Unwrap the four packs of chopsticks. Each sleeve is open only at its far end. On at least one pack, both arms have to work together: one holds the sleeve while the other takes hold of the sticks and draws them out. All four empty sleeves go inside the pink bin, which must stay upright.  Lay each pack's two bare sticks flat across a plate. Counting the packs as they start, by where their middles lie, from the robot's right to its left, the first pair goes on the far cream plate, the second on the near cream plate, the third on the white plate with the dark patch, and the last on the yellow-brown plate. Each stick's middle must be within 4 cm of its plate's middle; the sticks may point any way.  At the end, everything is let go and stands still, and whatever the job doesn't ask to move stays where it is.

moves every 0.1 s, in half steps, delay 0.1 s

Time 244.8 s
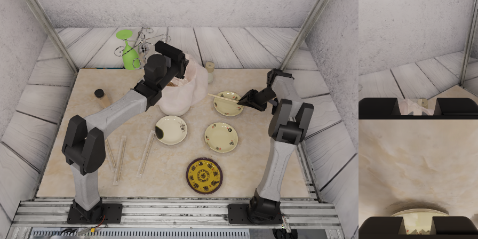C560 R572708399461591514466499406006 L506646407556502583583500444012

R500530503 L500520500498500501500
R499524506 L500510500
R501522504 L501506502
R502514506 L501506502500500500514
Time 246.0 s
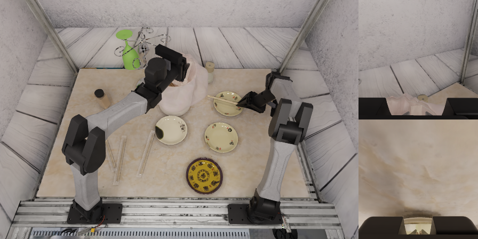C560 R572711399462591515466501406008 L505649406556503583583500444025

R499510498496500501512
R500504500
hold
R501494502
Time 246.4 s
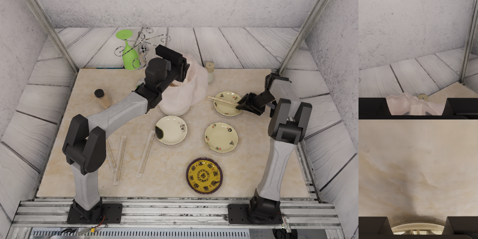C560 R572714399461591513466499406023 L505650407556504583583500444025

R500492500 L492496486493500503500
R499496498 L482494471486500508500
R502472506504500499500 L460494440471500518500
R505448516509500498500 L440484409460500527500
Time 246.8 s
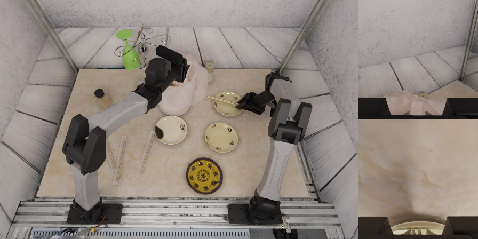C560 R572713399461591513466499406023 L505652406556508583583500444025

R498428507509498498500 L416466373451500532500
R488416494506496498500 L403458350446500535500
R464420462503484498513 L399462345442500536500
R444410443504476499513 L400474347439498536500
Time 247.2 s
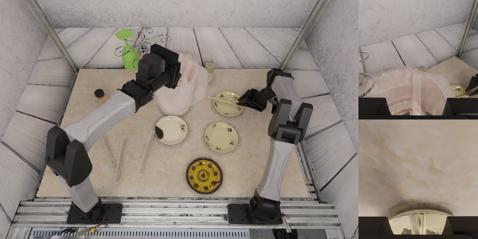C560 R572708400461591514466500406025 L495649391553533578583500444025

R414416421509460498510 L410502362440494530500
R392432400506450498500 L416530373442488526500
R382452387504446499500 L428564391445482521500
R383464386503444500500 L439582408448476516500
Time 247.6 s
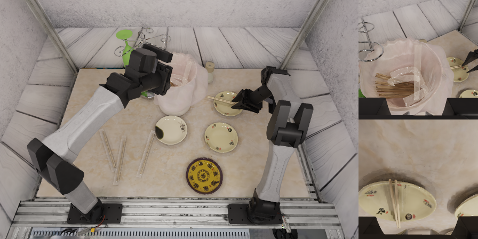C560 R560700390460591507482500402036 L485650376545559568585497447025

R389466387504446499500 L443606413448472516500
R393460391507448499500 L442628408447468517500
R394456393508450501500 L438632401449468520500
R395456394508450501500 L440628399452466520500
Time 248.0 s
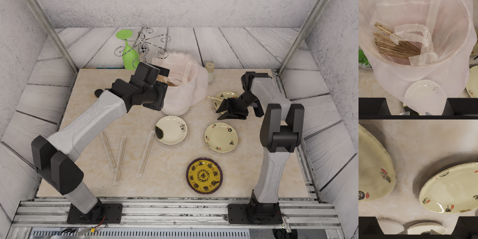C560 R541698373459591493510497401036 L478670366530579554592492461025

R399462396507452502500 L447616412461472518500
R402466397506454501500 L454608427470476517500
R419470408506460501500 L465596443477484513500
R435472422506466501500 L476588463485488510500
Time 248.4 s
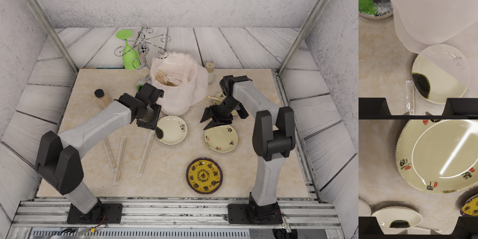C560 R523695358462591483534497406036 L469692353513592537597496476025

R463474448507478502500 L489564483492494506500
R484478464506486501500 L495548494495496504500
R498480476506492501500 L503520500
R502480480507496502500 L505504503
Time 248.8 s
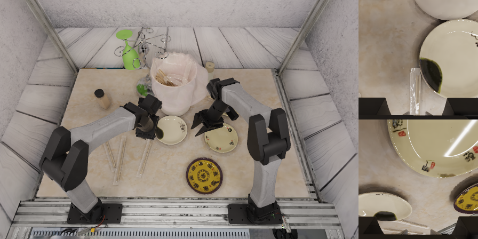C560 R515694352464591479544497410036 L465703348506595530598500480025

R502480483507496502500 L505496503
R503480485507496502500 L504496499
R502478486507496502500 L503496498
R503478488507496502500 L503496498
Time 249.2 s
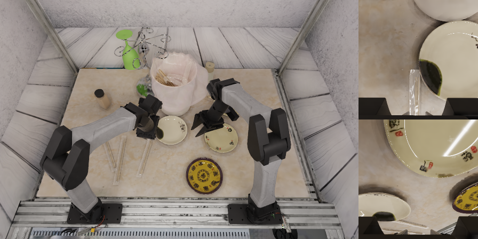C560 R515694351464591478544496411036 L466704349507595530598499480025

R501480489507496502500 L500496497
R499488493506496501500
R499498496
R500506497 L502496499
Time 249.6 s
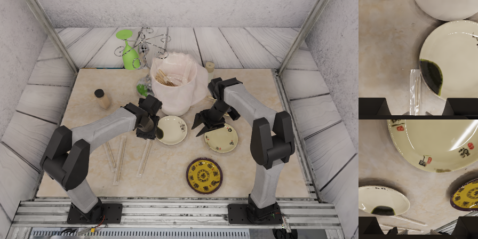C560 R515691350463591481546500411036 L466704348506595530598500480025

R502506499 L501494502
R503506500 L501494502
R501504502 L501494502
L501494502
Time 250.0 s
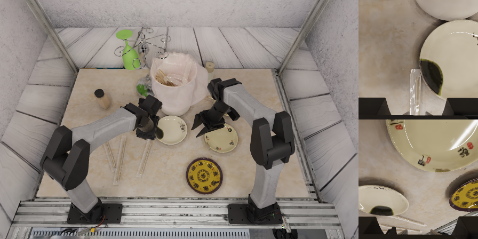C560 R515691349464591481546500411036 L465704348506595530598500480025

L501494502
L507500512506502498500
L512506524507504497500
L512524531507504497500
L509544534505506496500
L502562524498506501500
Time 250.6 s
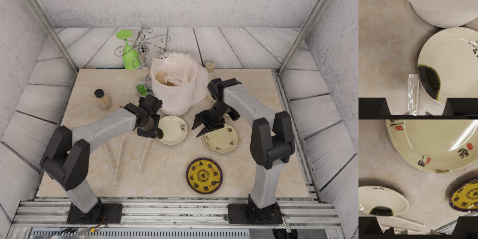C560 R515691349464591481547500411036 L467704351509594534598498480025

L494576512494506505500
L490568503491504505500
L492552499491504505500
L493536501494504502500
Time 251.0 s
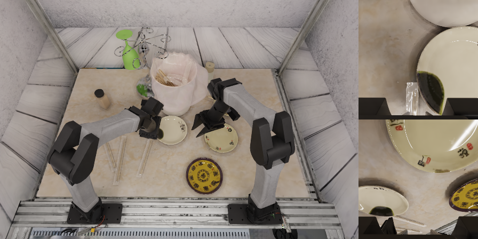C560 R515691349464591481547500411036 L467711353508594533598499480025

L494530499494506502500
L493528498494506502500
L492526496493506503500
L493526495493504503500
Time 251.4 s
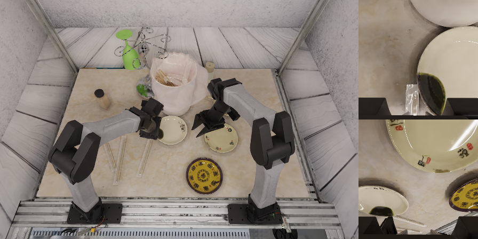C560 R515691349464591481547500411036 L467713353508594534598499480025

L492526493493504503500
L492526493493504503500
L493522495493504503500
L496512495496504501500
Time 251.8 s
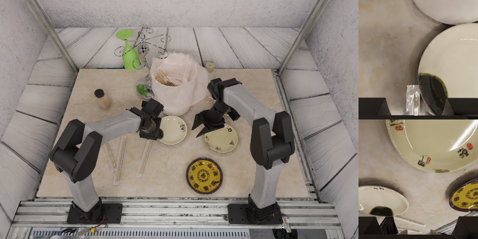C560 R515691349464591481547500411036 L467715353507594532598500479025

L500506497
L500506497
L499506498
L499504498
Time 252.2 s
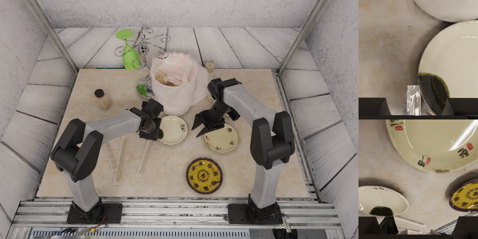C560 R515691349464591481547500411036 L466715353508594532598500478025

L499504498
L499504498
L499504498
L499504498
L499504498
L499504498
L499504498498500501495
L499504498498500501495
L499504498498500501492
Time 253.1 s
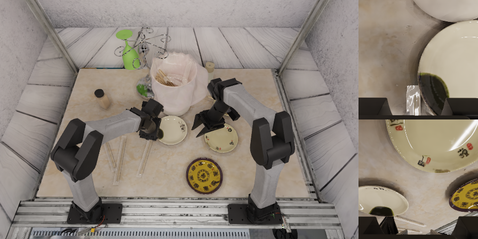C560 R515691349464591481547499411036 L467715353508595532597499478022

L498498497498500501492
L498498497498500501495
L496494495498500501495
L496494495498500501495
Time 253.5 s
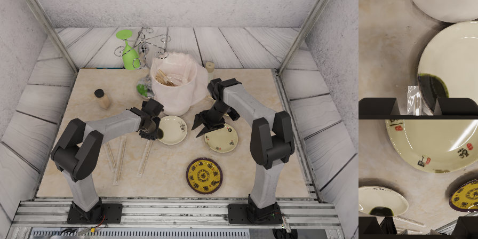C560 R515691349464591480547499411036 L467715353508594532597499478013

L496494495498498501495
L493492495498500501506
L492488496
L482488494
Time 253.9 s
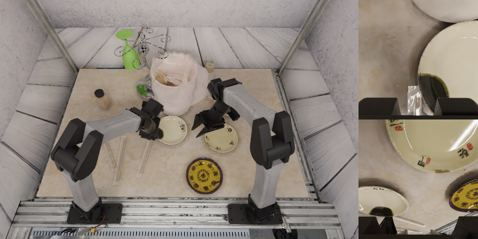C560 R515691349464591480547499411036 L467715353508594532597499477012

L474486493
L468476485495502504500
L458466477493502508500
L458446457492518512500
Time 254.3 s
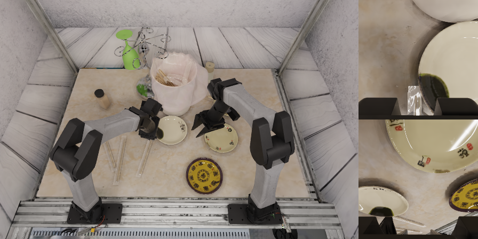C560 R515691349464591480547499411036 L466715353510595530597497477012

L461428439488532514500
L480416414487560516500
L500410400486584511500
L513416382482600512500
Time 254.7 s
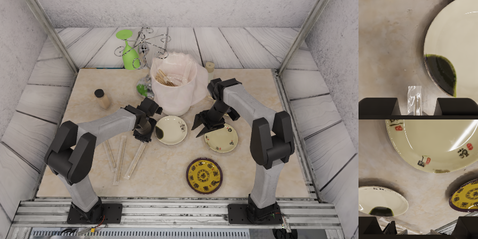C560 R515691349464591480547499411036 L461711347507597522592502462012

L518426365476606514500
L512426378469592522500
L504422397468576528500
L506424437471550531500
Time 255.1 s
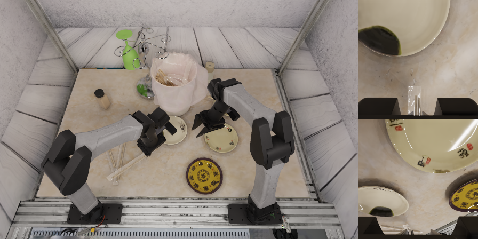C560 R515691349464591480547499411036 L464704330504600505563501422012

L510440464473530534500
L508470481479516532500
L506486488484510525500
R490500503501504502500 L512484503501508504500
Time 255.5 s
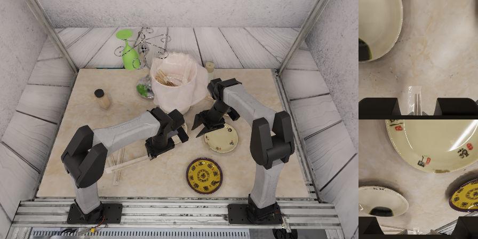C560 R515691349464591480547499411036 L469701326491599492549497413012

R481500505503506500500 L525480518516506485500
R460504498503508500500 L534480527528506465500
R443506492504510502500 L538486528536504448500
R428510478502508503500 L533478519538504442500
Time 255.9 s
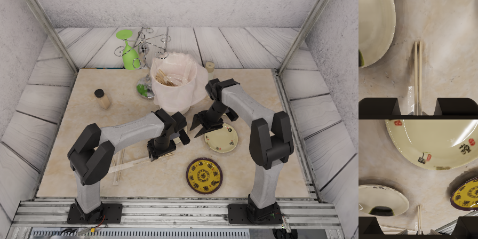C560 R513691349464591481546499411036 L470704326492599492547497412012

R424514466501506502500 L535470518538504436500
R433506464502504503500 L532460521535502441500
R442500469504502505500 L528454519532500447500
R462494482504502505500 L525454516526500459500
